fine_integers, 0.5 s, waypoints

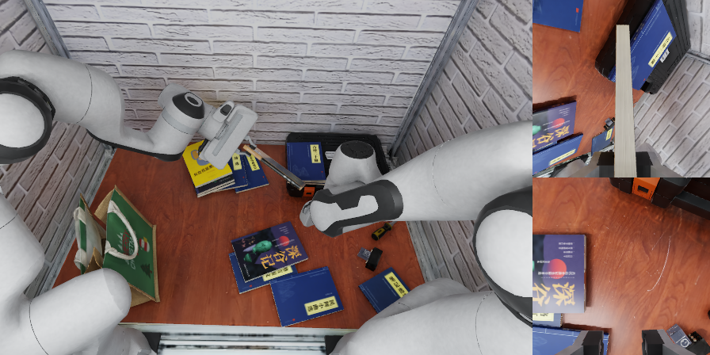R 334 -241 159, 0 0 -100, 39 -92 0, 26. L 516 -2 247, -21 -82 -53, 52 -55 65, 12. Camera -115 -40 891, 63 -1 -78, 1 -100 3
33385,-24089,15944,30780,6265,-55,2606,51611,-215,24653,21277,4853,-5587,1228

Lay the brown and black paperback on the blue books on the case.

33402,-24099,15954,30772,6268,-60,2583,51282,-929,25946,20926,5568,-6234,0
